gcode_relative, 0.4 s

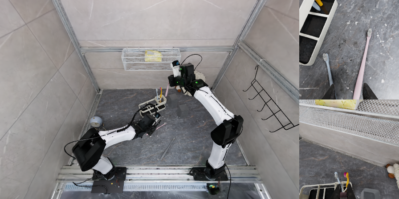R 506 -75 349, 79 41 -45, 42 -90 -8, 9. L 287 47 99, 57 -32 -76, -67 -71 -20, 33. Camera -135 56 877, 65 1 -76, 0 -100 -1

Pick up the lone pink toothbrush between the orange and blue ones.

T1 G91 G1 X6.7 Y3.3 Z-18.0 A0.3 B-0.2 C-0.2 S0.0
T2 G91 G1 X-0.2 Y2.2 Z-6.3 A1.0 B5.3 C-2.9 S33.8
